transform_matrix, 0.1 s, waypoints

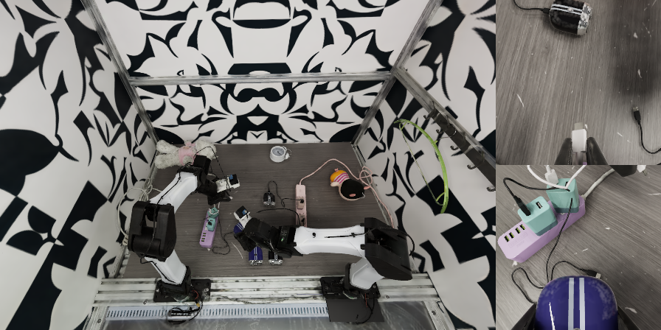R 183 85 105, 46 55 -70, 69 -72 -11, 57. L 326 149 115, 7 -60 -80, -98 -19 5, 10. Camera -121 67 901, 62 -1 -78, -1 -100 0
right matrix: 0.563 0.686 0.460 0.183 0.430 -0.719 0.546 0.085 0.705 -0.110 -0.700 0.105; gripper: 0.057
left matrix: 0.178 -0.981 0.072 0.326 -0.780 -0.185 -0.597 0.149 0.599 0.050 -0.799 0.115; gripper: 0.010

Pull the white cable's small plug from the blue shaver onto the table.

right matrix: 0.677 0.447 0.584 0.177 0.277 -0.891 0.361 0.081 0.682 -0.083 -0.727 0.095; gripper: 0.040
left matrix: 0.281 -0.953 0.116 0.322 -0.824 -0.301 -0.481 0.151 0.493 0.039 -0.869 0.105; gripper: 0.000
